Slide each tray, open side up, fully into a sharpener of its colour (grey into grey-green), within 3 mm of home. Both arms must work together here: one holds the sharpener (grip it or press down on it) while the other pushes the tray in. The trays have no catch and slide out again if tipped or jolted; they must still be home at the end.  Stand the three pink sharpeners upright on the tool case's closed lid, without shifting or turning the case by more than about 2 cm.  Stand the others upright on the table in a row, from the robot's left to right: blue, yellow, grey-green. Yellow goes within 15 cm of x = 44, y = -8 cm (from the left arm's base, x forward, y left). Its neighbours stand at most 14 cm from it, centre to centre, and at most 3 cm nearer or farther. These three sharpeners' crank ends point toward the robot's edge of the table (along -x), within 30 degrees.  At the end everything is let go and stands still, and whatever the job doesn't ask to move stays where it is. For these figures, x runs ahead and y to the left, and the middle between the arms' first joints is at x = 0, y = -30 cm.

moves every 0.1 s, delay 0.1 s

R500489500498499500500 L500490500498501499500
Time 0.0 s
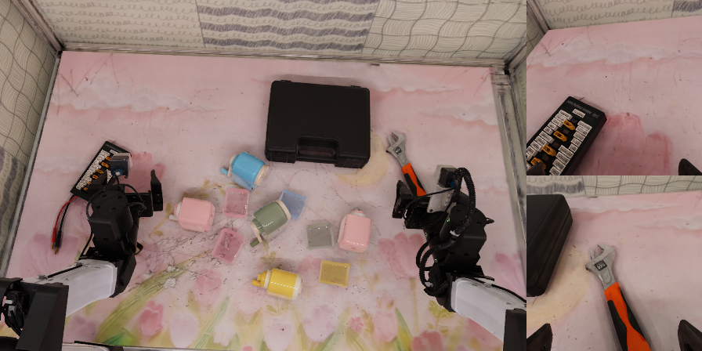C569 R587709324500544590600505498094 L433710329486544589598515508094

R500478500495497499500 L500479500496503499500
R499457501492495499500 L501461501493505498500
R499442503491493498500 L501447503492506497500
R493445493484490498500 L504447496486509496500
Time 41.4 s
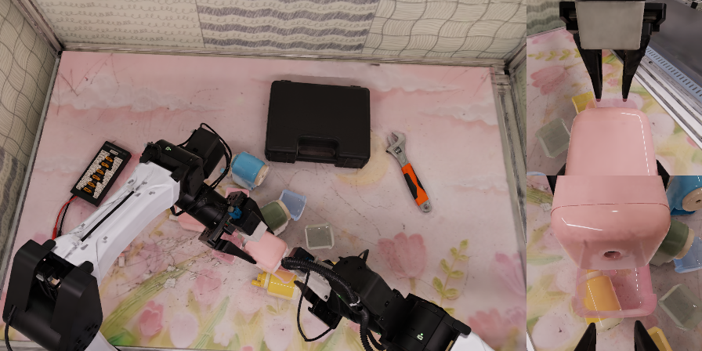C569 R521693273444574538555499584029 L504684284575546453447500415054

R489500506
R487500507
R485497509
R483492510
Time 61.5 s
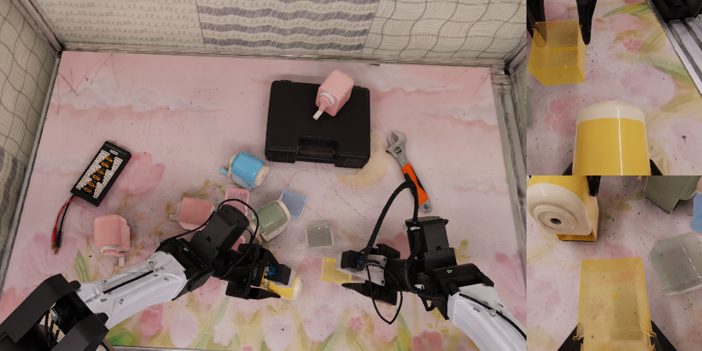C569 R546715277432572512518501598046 L513714272577561481476500403047

L499487501
L499474502500500501490
L499460502
L500448506501506498490
L500441508501510496490
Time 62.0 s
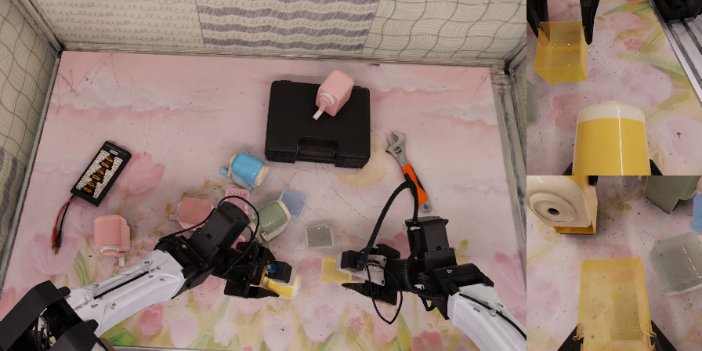C569 R546715277432572512518501598046 L512710273575564481476499403047

L498447506500512496490
R498489495500504501490 L493452504497517496490
R495479491500508501490 L490456501495522496490
R493467485500513501490 L490464502494524495490
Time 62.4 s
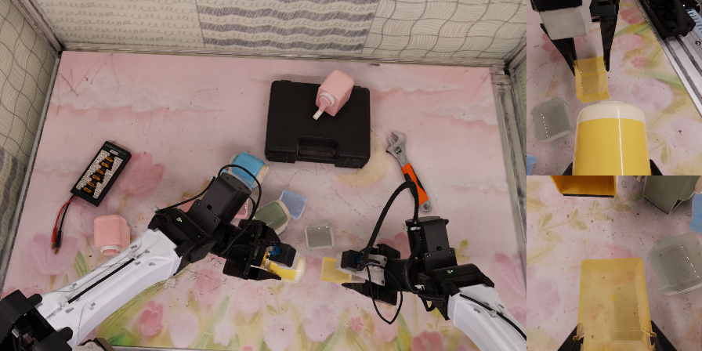C569 R545712277432572515520499598046 L513694281573564477466504406047

R492465479498517500490 L490471499493524495490
R496477480494517499490 L490479489492520495490
R497485477491522498490 L492480488492518495490
R497488476491526498490 L492479490492516494490
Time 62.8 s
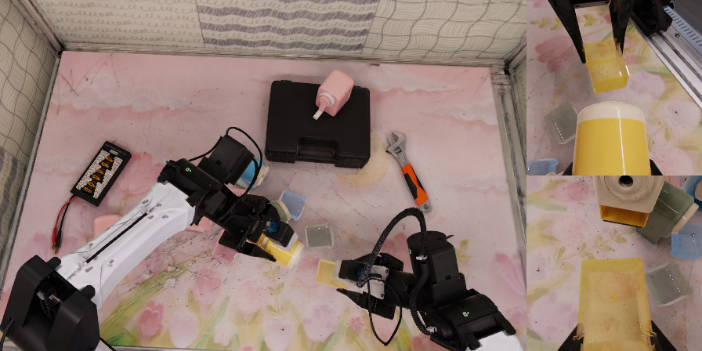C569 R541699272432569525531495595046 L511690285567565463449503414047

R499493482493522498490 L495479492493512493490
R499493488495526499490 L496481492493509493490
R499498494494528498490 L497481490493507494490
R498500494495524498490 L500481492493505494490
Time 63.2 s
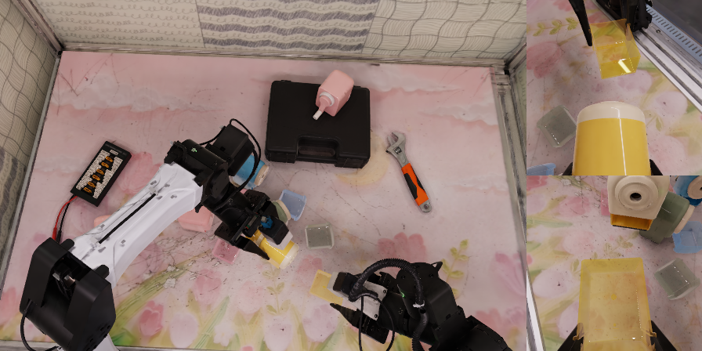C569 R537695265436570532542498591046 L509689285563564456441502419047

R497497506498522500490 L501482493494503494490
R496495517500520501490 L500484492493501494490
R492493518502515502490 L501484493493500494490
R488490516504510503490 L502484494493500494490
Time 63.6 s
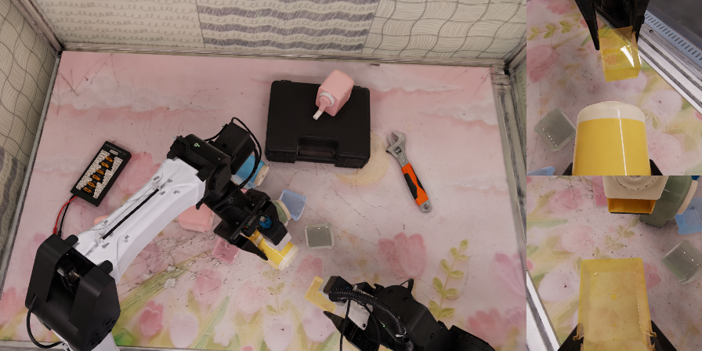C569 R535697262444575536555501583046 L509689285561564454438502422047

R487487515505508505490 L502484494493499494490
R487485515505506505490 L502486495494499495490
R487486515505505506490 L502490496496499496490
R486487515505504505490 L502493497498500497490
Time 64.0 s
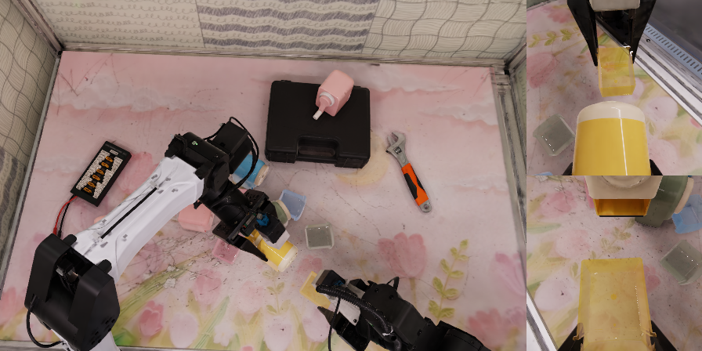C569 R533697264447575538559501581046 L509686284564559451438500421047

R488488513505503505490 L502495499
R490487511505503505490 L501497500
R492486509505503506490
R493486508505503506490
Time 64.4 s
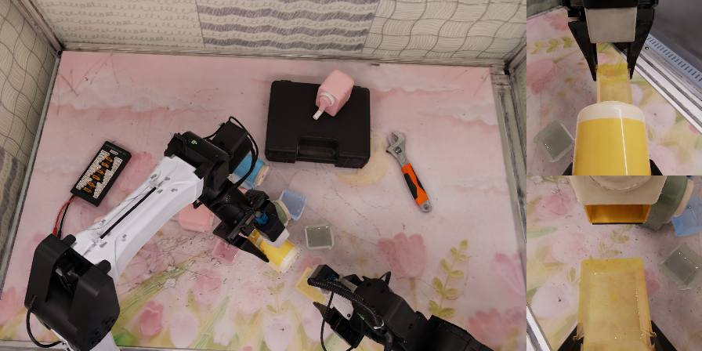C569 R532698266448576538560501580046 L510685284565557450438501421047

R493486508505502505490
R494487507505502505490
R495488506504502505490
R497492504503502503490
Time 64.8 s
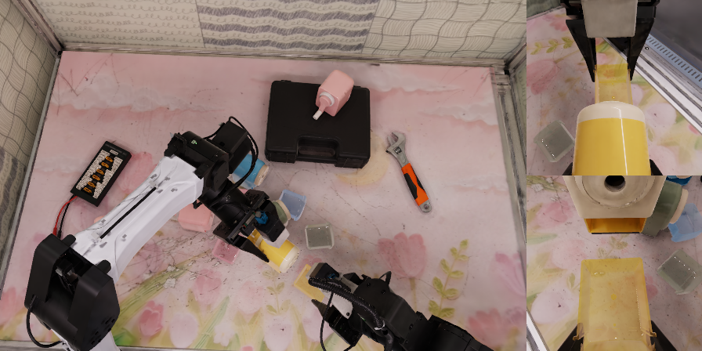C569 R530695267446573541561500579046 L510685284565557450438501421047

R498496503
hold
hold
hold
